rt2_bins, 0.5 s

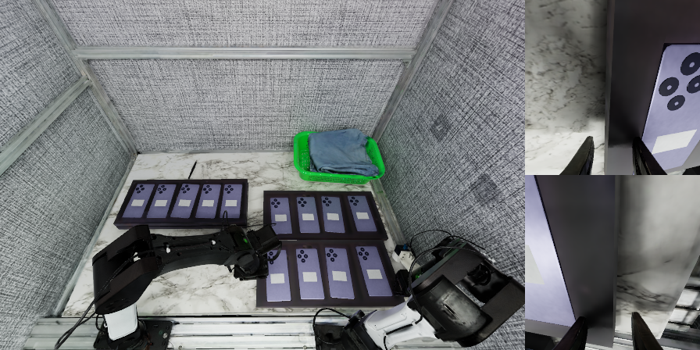R 130 -491 28, -8 16 -98, 3 -99 -16, 39. L 167 -35 29, -5 -20 -98, 6 -98 20, 37. Camera -47 -58 800, 64 2 -77, 3 -100 0

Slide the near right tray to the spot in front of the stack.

0 127 129 127 128 128 128 145 127 130 125 130 130 129 151
